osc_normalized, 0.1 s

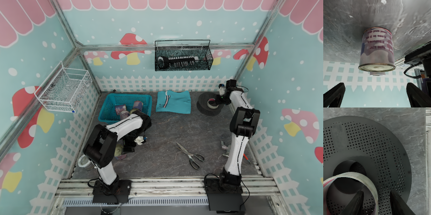R 557 -406 90, 46 1 -89, 1 -100 0, 36. L 199 264 120, -19 62 -76, -96 -29 0, 93. Camera -118 42 881, 62 -1 -79, -1 -100 1

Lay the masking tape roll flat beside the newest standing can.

[0.000, 0.000, 0.000, 0.000, 0.000, 0.000, 1.00, 0.000, 0.000, 0.000, 0.000, 0.000, 0.000, -0.99]
